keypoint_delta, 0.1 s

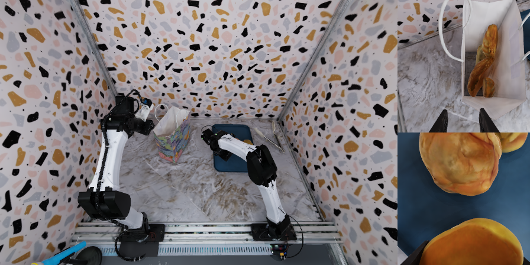R 173 842 546, 40 85 34, 68 -2 -73, 73. L -221 578 523, 22 73 64, 93 4 -37, 34. Camera 896, 2 77 64, 100 -2 0

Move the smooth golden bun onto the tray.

R507516497523501488512488497 L500500500504500498496499501
